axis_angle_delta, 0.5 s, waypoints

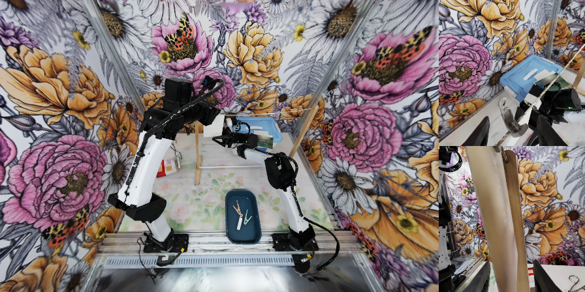R 413 81 313, -19 93 32, 97 23 -9, 46. L 398 79 483, 75 -55 -36, -63 -76 -15, 53. Camera -67 58 795, 65 -1 -76, -1 -100 0

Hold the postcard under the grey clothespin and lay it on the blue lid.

right position: -0.1 0.3 0.6; rotation: 0.80 0.45 0.40 1.0
left position: 1.5 -1.1 -1.5; rotation: 0.70 0.71 0.04 1.2; gripper: 5.4
